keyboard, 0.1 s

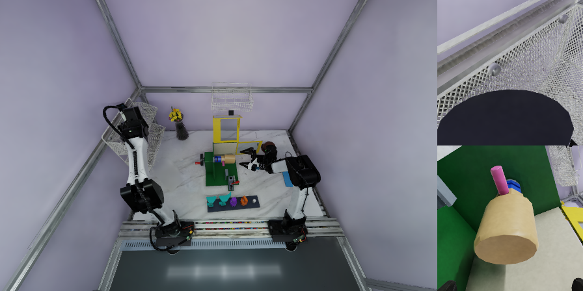R 154 764 508, -99 9 14, -2 -90 43, 84. L -455 518 545, -66 44 61, 69 3 72, 72. Camera 892, 1 78 62, 100 -1 0

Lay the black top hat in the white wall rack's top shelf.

L> f2 w1 x11
